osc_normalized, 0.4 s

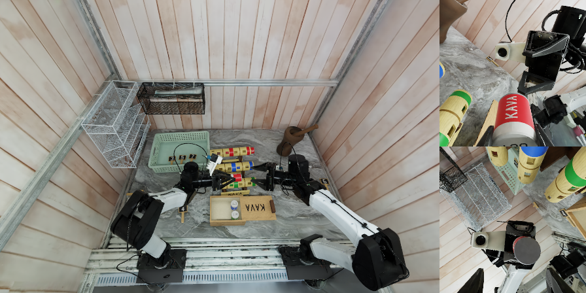R 276 -91 231, 34 89 -30, -59 -5 -81, 57. L 272 3 209, 10 -99 -5, -75 -11 65, 35. Camera -118 62 904, 63 -1 -77, -2 -100 0

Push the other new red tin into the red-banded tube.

[0.000, 0.000, 0.000, 0.000, 0.000, 0.000, -0.23, -0.001, -0.001, -0.002, 0.003, 0.003, 0.008, 0.50]
